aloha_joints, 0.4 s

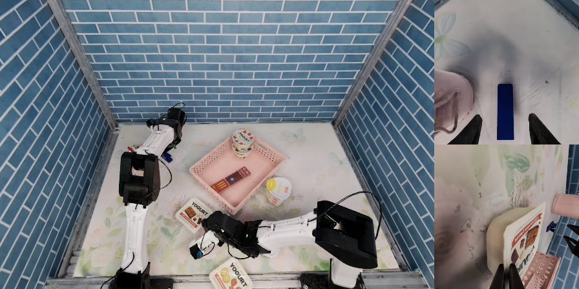R joints 71 105 51 12 17 -75, 202 103 57, 52 56 -65, 44 47 76, 6. L joints -9 135 116 -52 -28 -53, 537 292 79, 37 41 -83, 74 -67 -1, 54. Camera -115 77 874, 64 -2 -77, -2 -100 1
[-0.161, 2.351, 2.025, -0.905, -0.489, -0.918, 0.58, 1.240, 1.827, 0.887, 0.215, 0.301, -1.313, 0.06]

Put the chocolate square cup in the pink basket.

[-0.161, 2.351, 2.025, -0.905, -0.489, -0.918, 0.57, 1.245, 1.665, 1.016, -0.101, 0.320, -1.305, 0.00]
